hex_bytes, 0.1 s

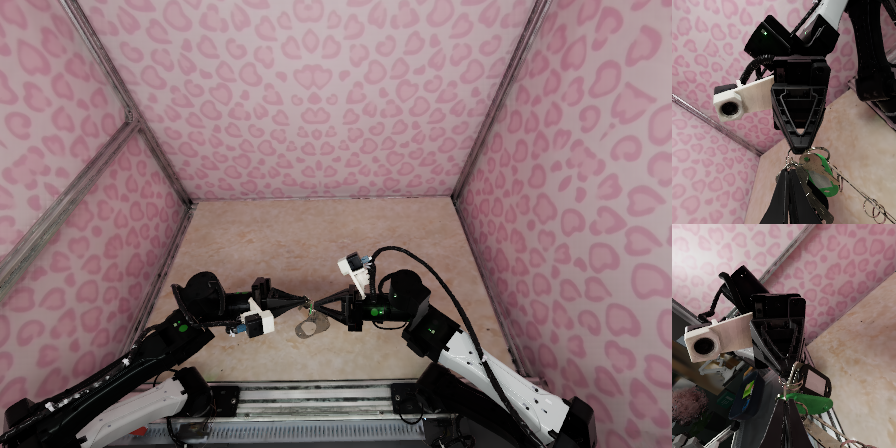R -40 574 248, -100 5 5, 7 70 71, 1. L -86 570 258, 100 2 10, 5 72 -69, 2. Camera 885, -1 77 64, 100 1 0

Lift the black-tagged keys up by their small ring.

8057FE7FB80A7FA80FFFF8047FD7FE800800800FFF
